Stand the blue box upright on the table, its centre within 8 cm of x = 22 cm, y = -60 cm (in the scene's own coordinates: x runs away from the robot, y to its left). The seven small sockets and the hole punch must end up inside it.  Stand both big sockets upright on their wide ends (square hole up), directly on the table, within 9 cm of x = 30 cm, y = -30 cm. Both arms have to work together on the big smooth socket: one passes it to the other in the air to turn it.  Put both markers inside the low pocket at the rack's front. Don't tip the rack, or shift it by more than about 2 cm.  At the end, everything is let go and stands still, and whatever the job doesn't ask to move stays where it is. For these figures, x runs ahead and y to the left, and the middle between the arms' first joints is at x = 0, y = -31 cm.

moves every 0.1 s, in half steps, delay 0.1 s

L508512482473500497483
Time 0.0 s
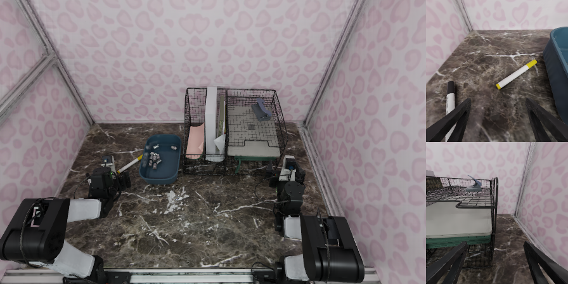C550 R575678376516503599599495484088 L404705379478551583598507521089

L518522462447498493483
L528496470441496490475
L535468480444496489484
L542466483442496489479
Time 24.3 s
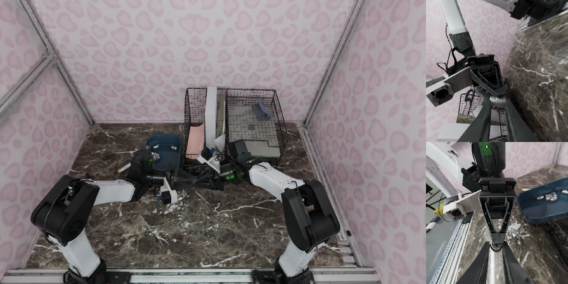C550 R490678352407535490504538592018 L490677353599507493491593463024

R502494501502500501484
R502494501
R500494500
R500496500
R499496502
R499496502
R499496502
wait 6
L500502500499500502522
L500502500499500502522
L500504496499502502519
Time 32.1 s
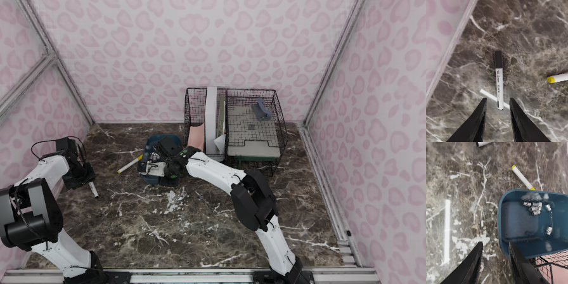C550 R454694367451585521503477597038 L378703368483595525583501555038

R487520510499498487500
R504520506498500488500
R516520504498502488500
R516520504499502491500
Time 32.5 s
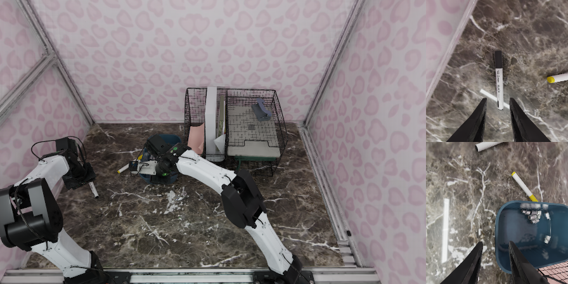C550 R449695368453586521500477597038 L378703368483595525583501555038

R513518505499502491500
R513518505501502492500
R511518505500502494500
R507514505
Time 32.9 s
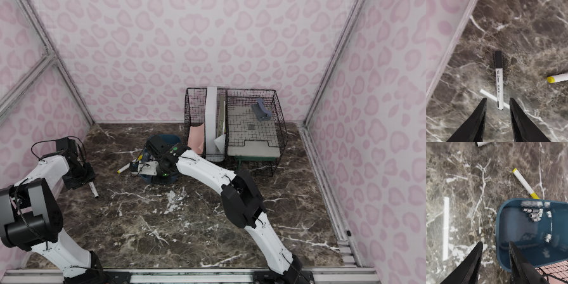C550 R450695368454587521500477597038 L378703368483595525583501555038

R506510502
R504510502
R504506502
R503504499
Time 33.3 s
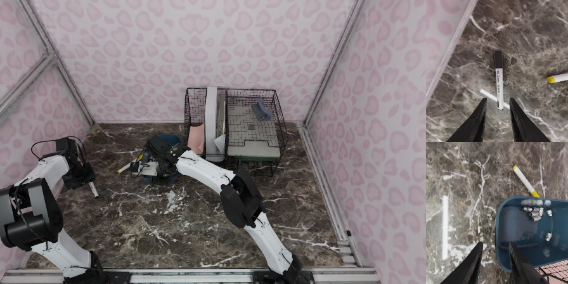C550 R451696368456587521500476597038 L378703368483595525583501555038

hold
hold
hold
hold
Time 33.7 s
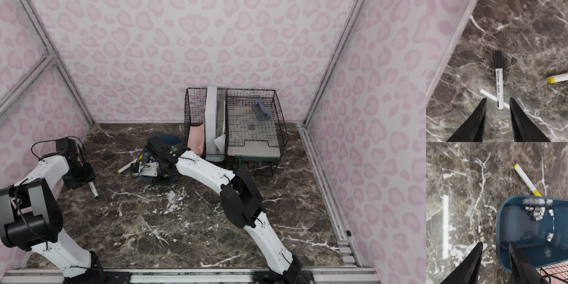C550 R451697368456587521500477597038 L378703368483595525583501555038

R497496501
R497496501
R497496501
R497496501
R499496502
R487512510501500503495 L496518514502498501500
R473528517501500503495 L495536528506494500500
R465548520 L491556533504494500500
R463556521 L489566530504494502500
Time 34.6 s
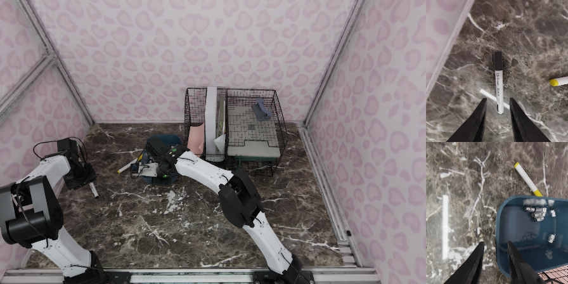C550 R450700369456588521500477597034 L377707369483596524583501556038

R472544516 L490552520502496501500
R475524513503500503500 L493538512502496501500
R478500510 L494516510
R482486507504500506500 L494504510506496502500
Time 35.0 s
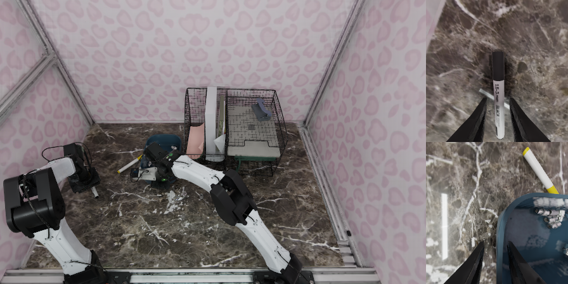C550 R447710371458589519500479598034 L377716370484596522582501557038

R485484505 L495500507
R488488504 L496500505
R488488504 L498500504
R488490502 L497498503
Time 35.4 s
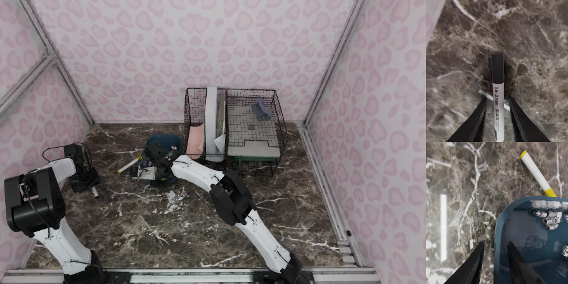C550 R446709371457588520500478597034 L377717371483596523582501557038

R491492501 L497498503
R494500498 L497498503
R495500496
R497502497
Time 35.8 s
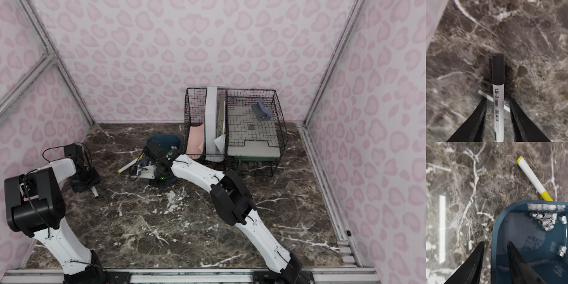C550 R446708372456587521500477597034 L376717371483596523581500558038

hold
hold
hold
hold
R500502500500500500467 L500498500500502500463
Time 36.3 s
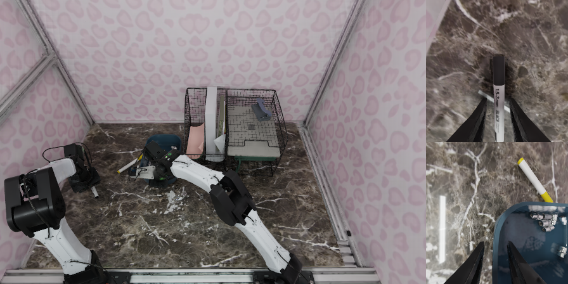C550 R445708372456587521500477597034 L376717371482596523581501558038

R500502500500500500467 L500498500500502500463
R503504497499500497487 L502500494496502498483
R507506494498500495495 L505502489494500498485
R509484489496500494495 L511476483493500497485
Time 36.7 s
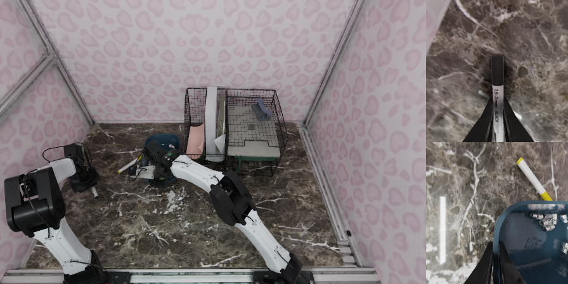C550 R445708372456587521501477597007 L376717371482596523581501558016

R511464483495500491495 L517450479491502496485
R510440472496500494495 L520418484493500497490
R504418465 L520392493498500499490
R497404455504500502495 L513392510507500503490
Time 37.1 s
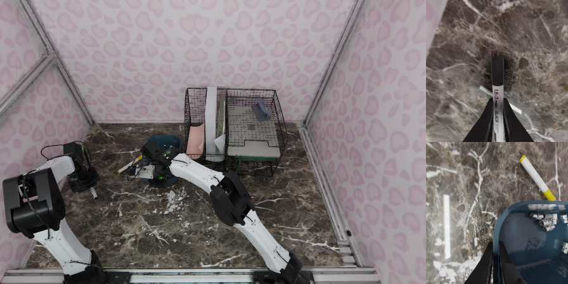C550 R446706369459589518501481598007 L378713369484597518581502558016

R491384449507500505495 L506410516511500505490
R487380458511498509495 L504444506506500502490
R486370470514498514495 L504466502
R490378492516500518495 L504474500
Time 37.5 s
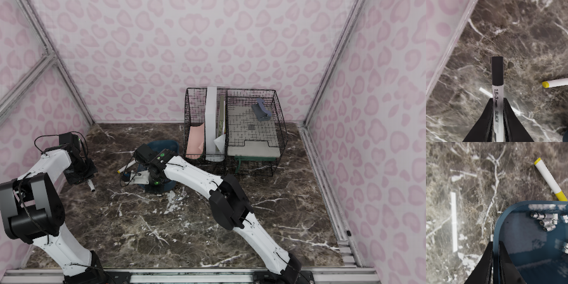C550 R445703360463592513498485599007 L378703371483596522581501558017

R492384510517500520495 L503474503
R495392517518502519495 L502474505506500502490
R494400519518500519495 L501474507506500502490
R495406517516500518495 L500480506506500502490
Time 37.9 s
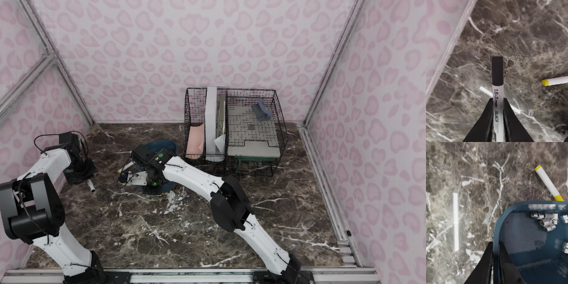C550 R444700358463592513498485599007 L379702371483596521581502558017

R494406519518500519495 L500488504
R494410519517500516495
R493424517515500515495
R494452515511500509495
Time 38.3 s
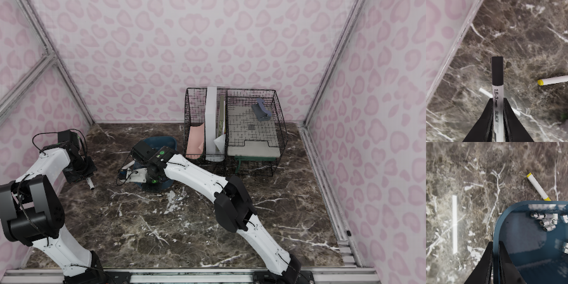C550 R444693358459590516499482598006 L379699371482596523581501558017

R496482509507500503495
R498502506
R499510502
R499510502
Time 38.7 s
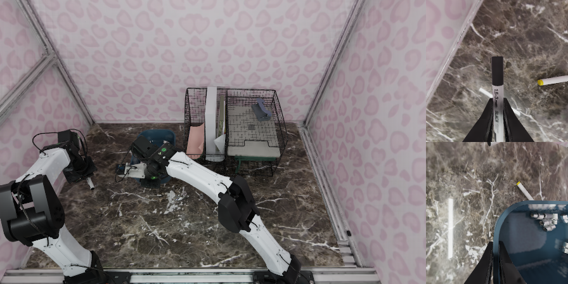C550 R443687360455587520500478597006 L379699371482596523581501558017

R499510502
R499510502
R500512500
R498514499
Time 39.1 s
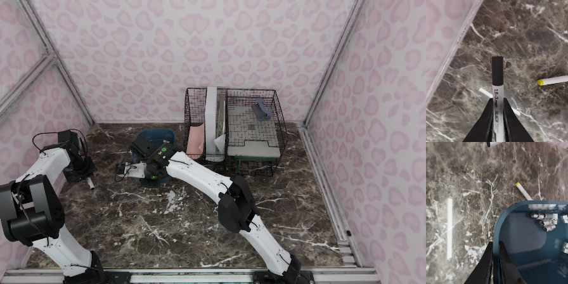C550 R443687360455587521500477597006 L379699371482596523581501558017

R501514498
R501514498
R501516498
R501516498
R499506478498516499495
R498494454497532501495
R503482421497546501495
R505450389500554506495
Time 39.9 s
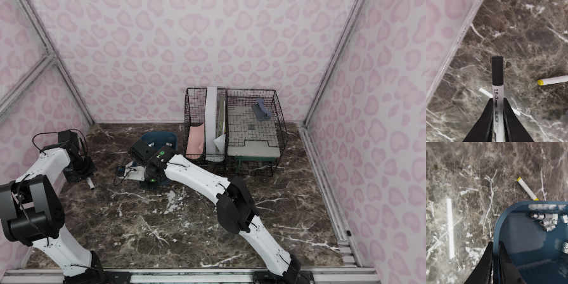C550 R444692357460589522506478597006 L379699371482596523581501558017

R511418401505558513495
R520408426508564516495
R538424466509568515495
R557452489506572507495
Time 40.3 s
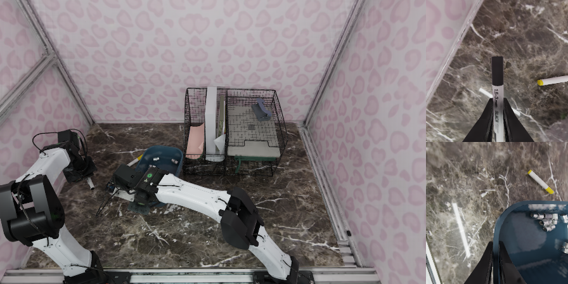C550 R442687338464589529526479594006 L379699372482596523581501558017

R571478502504572502495
R579486503503572497495
R586484497503568497495 L500502500500504500490
R590478497505566498495
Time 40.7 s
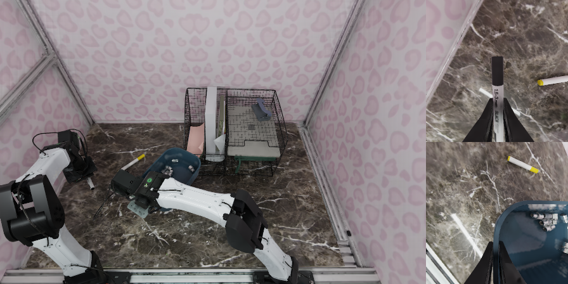C550 R448686339474588539554480582006 L379699372482596523581501558017

R602476504505568498495 L523492501501526503490
R613478510505568498495 L549484501501546507490
R622484514506568496495 L584470501504568510490
R629490517505568493495 L604460505506582511490
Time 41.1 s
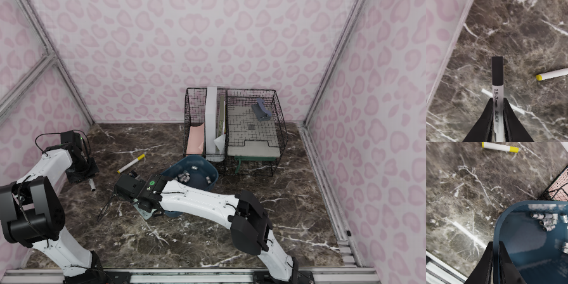C550 R457686338484588544575482563006 L383699371483595525588503548017

R640494524506568492495 L613458504508588512490
R647496527504566491495 L615462505508590512490
R655498524505566489495 L618468502506590511490
R654498521505564489495 L622470504506590511490
